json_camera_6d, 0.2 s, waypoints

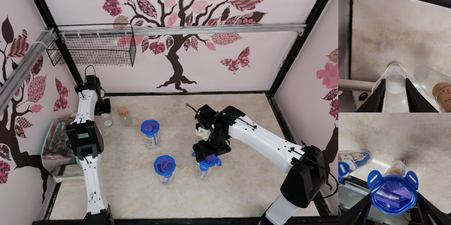R 154 177 781, -12 67 74, 92 -20 33, 86. L -344 1 1039, -3 41 91, 98 -17 11, 39. Camera 882, -2 -64 -77
{"right": {"position": [0.154, 0.177, 0.781], "rotation": [-0.371, -0.716, 0.591, 0.921, -0.204, 0.331], "gripper": 0.086}, "left": {"position": [-0.344, 0.001, 1.039], "rotation": [-0.197, -0.896, 0.398, 0.980, -0.168, 0.106], "gripper": 0.039}}

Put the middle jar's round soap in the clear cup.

{"right": {"position": [0.154, 0.177, 0.782], "rotation": [-0.371, -0.715, 0.593, 0.922, -0.206, 0.329], "gripper": 0.079}, "left": {"position": [-0.344, 0.005, 1.040], "rotation": [-0.196, -0.894, 0.403, 0.980, -0.170, 0.102], "gripper": 0.033}}
